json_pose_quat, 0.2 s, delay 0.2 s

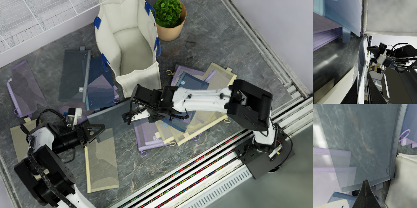R 328 3 18, 25 24 -94, 96 -15 22, 0. L 345 184 45, -9 -96 -25, 2 -25 97, 13. Camera 102 87 1010, 22 -13 -97, -51 -86 0
{"right": {"position": [0.328, 0.003, 0.018], "rotation": [0.005, -0.737, -0.652, -0.177], "gripper": 0.000}, "left": {"position": [0.345, 0.184, 0.045], "rotation": [0.611, 0.790, -0.019, -0.041], "gripper": 0.013}}

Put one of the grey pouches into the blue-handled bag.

{"right": {"position": [0.322, -0.003, 0.011], "rotation": [0.005, -0.739, -0.654, -0.161]}, "left": {"position": [0.347, 0.187, 0.047], "rotation": [0.614, 0.788, -0.025, -0.033], "gripper": 0.000}}
